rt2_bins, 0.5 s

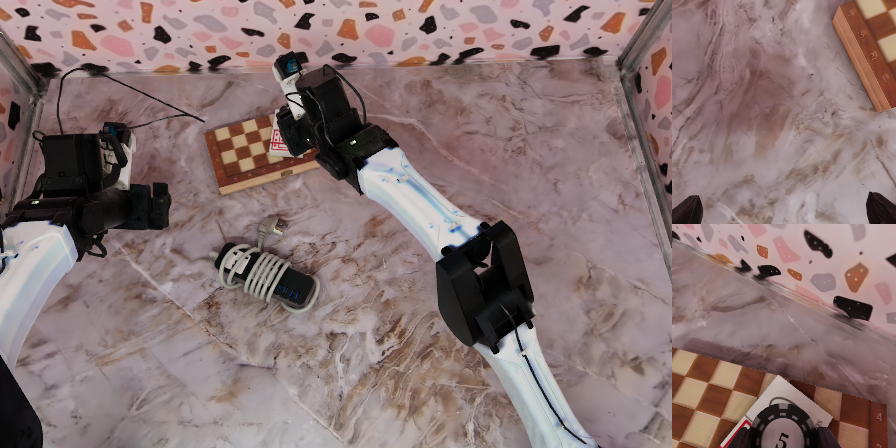R 593 64 102, 70 44 -57, 53 -85 0, 38. L 433 308 109, 55 -4 -83, -9 -100 -1, 90. Camera 26 -2 877, 42 0 -91, -3 -100 -1

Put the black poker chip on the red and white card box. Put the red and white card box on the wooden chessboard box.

0 128 129 116 126 130 129 185 113 148 129 128 130 128 5
